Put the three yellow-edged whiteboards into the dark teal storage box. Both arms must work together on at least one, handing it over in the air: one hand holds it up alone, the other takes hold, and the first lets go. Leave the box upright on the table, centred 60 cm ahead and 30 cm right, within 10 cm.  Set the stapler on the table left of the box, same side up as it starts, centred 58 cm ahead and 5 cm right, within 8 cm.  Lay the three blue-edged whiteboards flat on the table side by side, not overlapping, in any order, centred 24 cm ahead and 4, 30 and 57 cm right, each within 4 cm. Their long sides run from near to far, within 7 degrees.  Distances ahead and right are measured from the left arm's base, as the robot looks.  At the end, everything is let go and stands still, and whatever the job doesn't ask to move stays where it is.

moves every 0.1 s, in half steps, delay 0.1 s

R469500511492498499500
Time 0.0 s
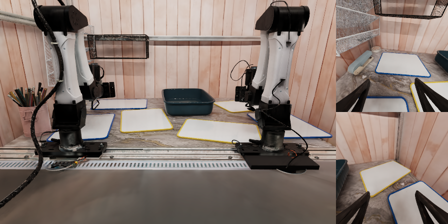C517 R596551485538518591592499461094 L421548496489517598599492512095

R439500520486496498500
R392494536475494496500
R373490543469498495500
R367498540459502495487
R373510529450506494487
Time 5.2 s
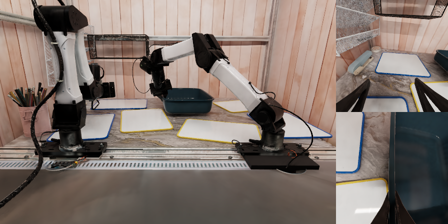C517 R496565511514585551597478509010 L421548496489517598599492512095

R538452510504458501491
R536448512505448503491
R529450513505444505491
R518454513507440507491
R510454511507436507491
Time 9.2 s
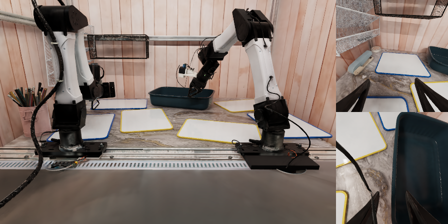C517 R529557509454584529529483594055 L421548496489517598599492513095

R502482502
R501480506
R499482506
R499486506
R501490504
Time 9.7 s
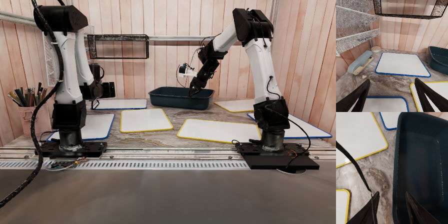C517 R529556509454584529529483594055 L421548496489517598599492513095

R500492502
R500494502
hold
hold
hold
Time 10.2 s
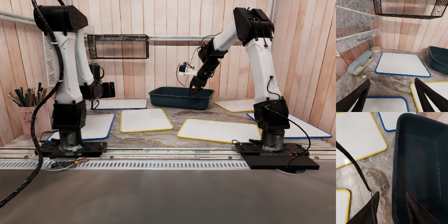C517 R529555509454584529529483594055 L421548496489517598599492513095

hold
R483504481498492500500 L511510492491504495500
R467504459496484501500 L524520484480506491500
R440522429492472501510 L538530471465510486485
R417542402484460501510 L551538463456514481485
R407572392476454500510 L550552461444516479474
R408588396472452501506 L550564461436516478481
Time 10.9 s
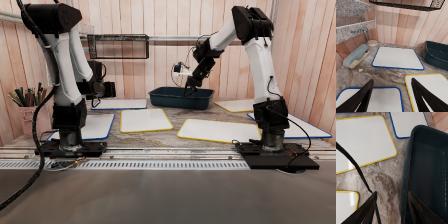C517 R517555499449584521513484598067 L427551491496533594599487509073

R422604408467454499500 L548570458432514479475
R433616414465458498500 L547570454430514479484
R450600429469466497500 L542564450430514479477
R458572444476472500500 L540556451430512479485
R474544464482482501500 L540550451430512479489
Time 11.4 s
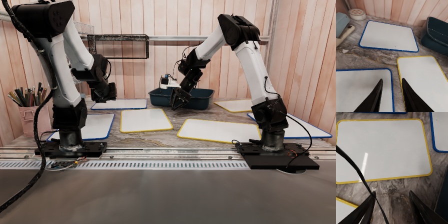C517 R504568487447585497488497599070 L434559486508565576598479507034

R488534474486490500500 L540554449428512480500
R498534476486494498500 L539554445428512480500
R500536478485496496500 L538548445428510480500
R500536478485496496500 L536542445430508479500
R501536480487498496500 L536536447430508481500
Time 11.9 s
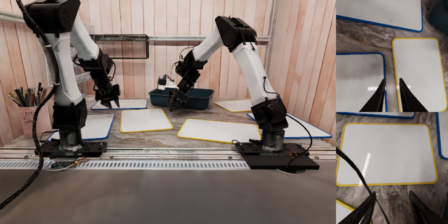C517 R502568486445584494485498599070 L441567481520588543596473511031

R501534482489498496500 L534530446434508481500
R502522486491498497500 L530526446438506482500
R500512488494498499500 L524518451449504484500
R501506494 L519512456457502487500
R501504496 L513504465470502491500
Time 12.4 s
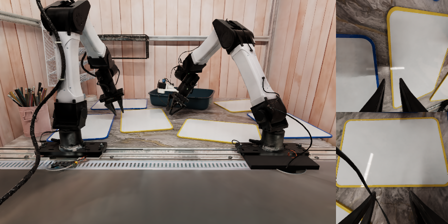C517 R502572484446584489484502599070 L446572476529595513594469517031

L508500474481500493500
L505498481487500496500
L504498485489500496500
L502498488491500497500
L502498489491500497500
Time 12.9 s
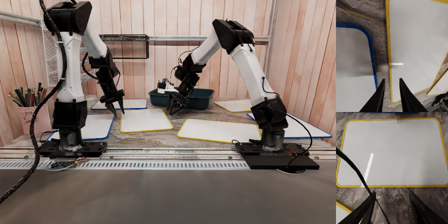C517 R502572484446584489484502599070 L447572474530595508593469518031

L501500492493500497500
L501500494
hold
hold
hold
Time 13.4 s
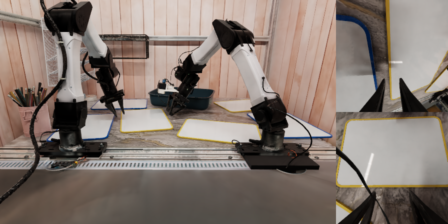C517 R502572484446584489484503599070 L447572473532595505593468519031

hold
R504508499 L496508501
R506518497 L495518497
R504526497 L498524498
R497526505 L501530494
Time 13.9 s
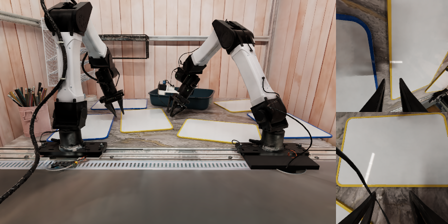C517 R503575482448584487483505598070 L446573473532595505593468520031

R491522510 L503534493
R490518512506500501500 L503536491
R489516510 L505534493
R491520508 L505530495
R495522505 L507528495
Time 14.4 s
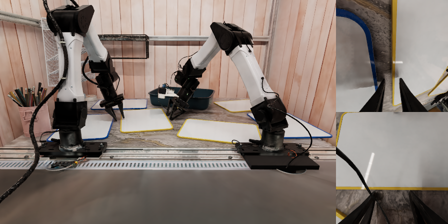C517 R502578483446584488483503598070 L446578473532595505593468520031

R498524502 L509528494
R498526500 L520526499502500498500
R500528500 L529524501503500495500
R500528498 L535520504503502495500
R502528498497502494500 L539516506503504493500
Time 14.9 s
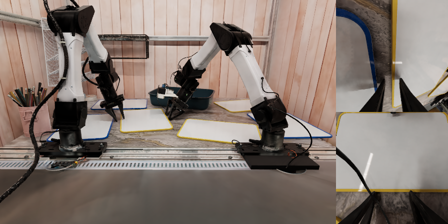C517 R501578483445583489482501598070 L447578473532595506592467520031

R503530495497502494500 L545516505503504493500
R501530496497502494500 L545516505503502493500
R501530496497502494500 L541518501501502494500
R503530495497502492500 L536518500501502492500
R503530495497502492500 L541514501502504489500
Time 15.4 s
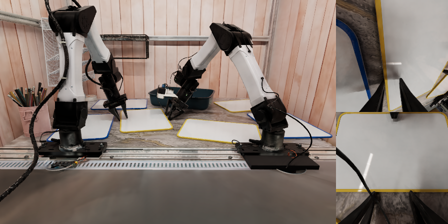C517 R501578483444582489482501598070 L450578474533594507592467520031

R503530495497502492500 L541512501502506489500
R503530495497502492500 L541512501502506489500
R503530495497502492500 L541510501502506489500
R503530495497502492500 L539508502502506489500
R503530495497502492500 L539506502502506489500
R500500500500500500500 L500500500500500500500
hold
hold
L506500499
L506500501
L504500501
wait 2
R513526496498500490500 L516502497499504494500
R527550491497500480500 L528506497496506488500
R528562485496500478500 L536498500500508478500
R528572483496498476500 L545492505505510467500
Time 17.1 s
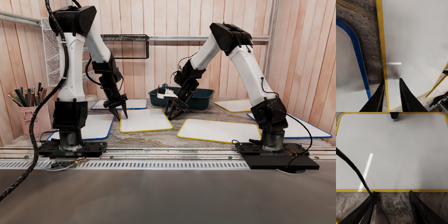C517 R501578483444582489482501598070 L450578474532594506592467521031

R526570484496498478500 L549486504507510458500
R528568483496498478500 L551484504510510452500
R527568481496498478500 L553480503512510447500
R527570481494498479500 L556476505513512445500
R527570481494498477500 L551474502516512440500
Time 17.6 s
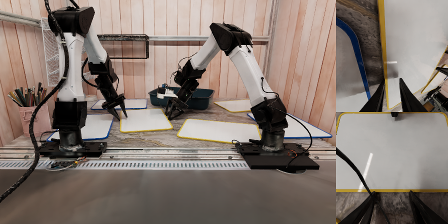C517 R501578483444582489482501598070 L450577474544589507587455521031

R527570481494498477500 L549470500517512434500
R527570481496498478500 L544468499518512428500
R526568484496498478500 L542466497518512428500
R526568484496498478500 L544464499518510428500
R527570481494498477500 L545460501521510430500
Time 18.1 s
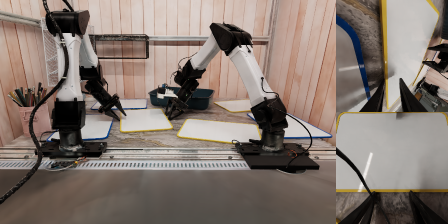C517 R501578483444582489482501598070 L450576475567574511571432520031

R527570481494498477500 L553454503521508434500
R527570481494498477500 L560448504522508436500
R525568482496498478500 L558422507522506436500
R525568482496500478500 L546400509518502438500
R525568482496500478500 L533416503513500453469
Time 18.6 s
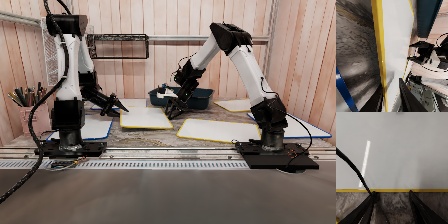C517 R501578483444582489482501598070 L456570476586549516548413513031

R527570481496500476500 L520440499509500468469
R530568487496500474500 L512458496507500481487
R533568489498502474500 L500496490500500500495
R535568490498502474500 L500496490498500500495
R535568490498502474500 L502496489500500500495
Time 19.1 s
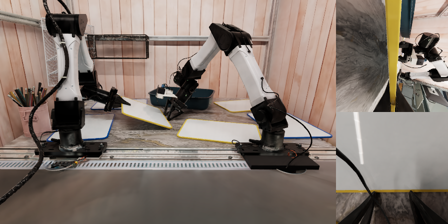C517 R499578482443581488481501598070 L459563477592536518535407510006

R536540496499502480500 L498486490
R535510502500502486500 L494476491
R534484509501502492500 L487454494
R531456513502504498500 L481434497
R545434513 L478414502
R558412519503504495500 L478402504508500497495
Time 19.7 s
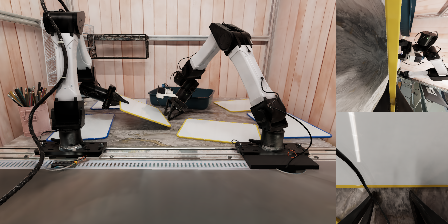C517 R502577482444582486480504598070 L457557476591538517536408512006

R550408522508502499500 L486424500506502497495
R535412525512500502500 L493452497
R521428519512500502500 L499474496
R517442515510500500500 L500480498
R515444516511500502500 L499480504505500495495
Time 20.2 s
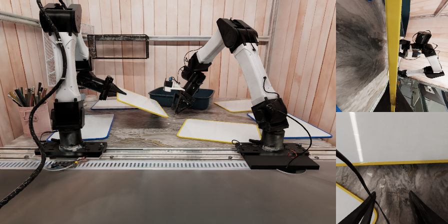C517 R509570483445582485482506598070 L455550475591538517537408512006

R513440520512500502500 L497480507506500497495
R511440520513500504500 L497480507508500497495
R510442521513502504500 L499482506506500497495
R508446521513502504500 L501488504505500495495
R505448519513502504500 L502490502
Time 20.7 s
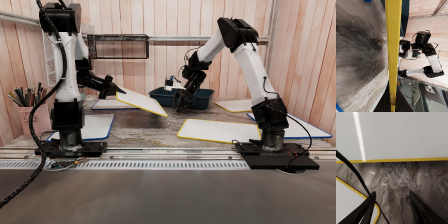C517 R510569482446583483481507598070 L455549475591538517537408510006

R504450522515502504500 L502492502
R504450522515502504500 L502494502
R503454520513502504500 L500496502
R503472516509500503500
R503494506
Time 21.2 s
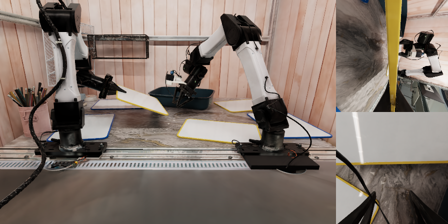C517 R510561485443582489482500598070 L455548476592536517535407509006

R504510497
R503512495
R502512498
R502512498
R502510498
R502510498
R502510498
R502510498
R500510498
R500510498
R500510498
R500508498
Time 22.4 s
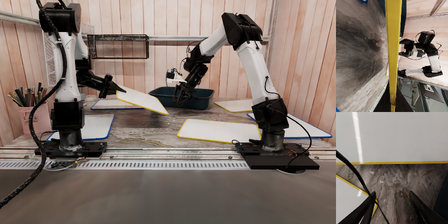C517 R510562486444582489481500598070 L455548476592536518535407509006

R500506498
hold
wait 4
R524486498506508497500 L514474500503498504495
R550472496510514496500 L529446501507498505495
R586444494517524493500 L559418527510486511495
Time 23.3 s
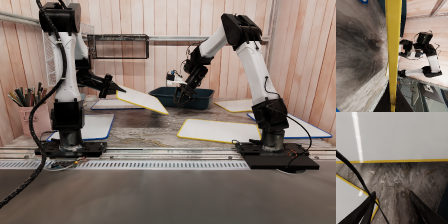C517 R513566483446583487483504598070 L455545476591536519535407508006

R608404504529532493500 L585406549512476514495
R619382511537536494500 L597426581507458517495
R621386508539538491500 L589452611501442516495
R622402502535536490500 L580478637496428513495
R623412498531536489500 L574482652498420511495
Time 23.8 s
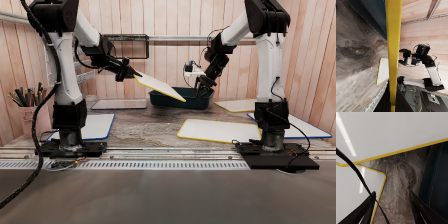C517 R537549481451586512505488599070 L476532484585543529542410510006

R615420497528534487500 L575480668503418506495
R606426492524530488500 L574470674509416503495
R582440491519522491500 L573468672510416500495
R563452490515516491500 L573466668512414496495
R535468490511508494500 L576468662511414494495
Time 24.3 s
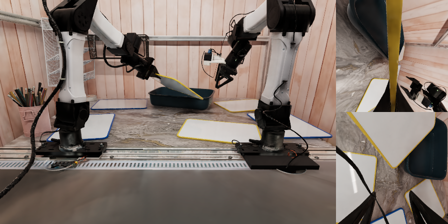C517 R557538481461586533523475594070 L495535507567553552543415532006

R517478491508504497500 L574470654511416492495
R505480493508500499500 L565474637509420490495
R504480497508500499500 L554478619507424491495
R504478497508500499500 L533482590505434491495
R504478497508500499500 L520484570505442493495
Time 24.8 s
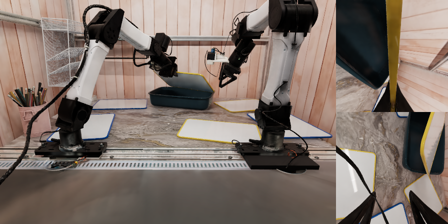C517 R559537480462586533524474594070 L514535529547554570528416546006

R504480499508500499500 L499484545507456495495
R502486500 L489482534510466496495
R502494502 L484480525512472496495
L488476526514476498495
L490474526516480497495
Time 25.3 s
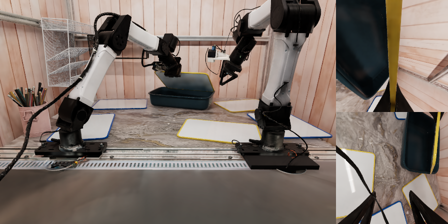C517 R559535480463585536524471593070 L515537531539557573522418552006

L494472525518482497495
L496474523516484497495
L497474521515486495495
L497478517512490496495
L496482513510492498495
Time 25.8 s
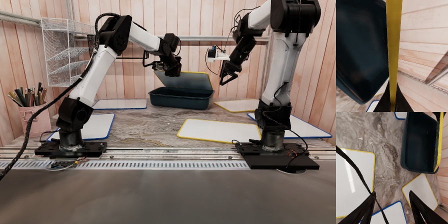C517 R559535480463585536524471593070 L515535534534553578518415550006

L495490509506496499495
L497496505
hold
hold
L500504498
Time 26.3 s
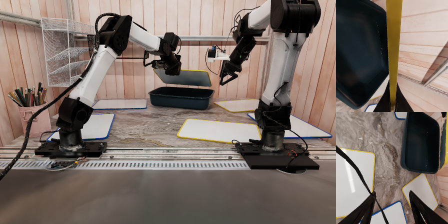C517 R559535480463585536524471593070 L514533535533550580517413547006

L500504498
L500504498
L500504498
L500504498
L500504498
L502504498
L502504498
L502504498
hold
L500504498
hold
L495516497
L495530497497500505495
L495560497
L495582497
L498598500
L501598504
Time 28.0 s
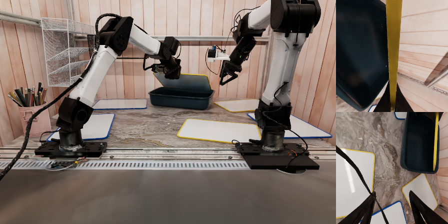C517 R559535480463585536524471593070 L514543534532553578519415550006

L504574510
L504550513508500497495
L506526513509500494495
L504520512508500497495
L503514508500500500517
